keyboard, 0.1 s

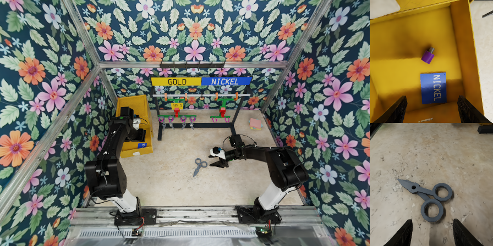R 160 832 392, -84 54 -1, 0 2 100, 52. L -263 725 476, 5 95 30, 100 -4 -3, 62. Camera 886, 0 77 63, 100 0 0

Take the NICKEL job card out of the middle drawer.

L> d1 f3 w1 k1
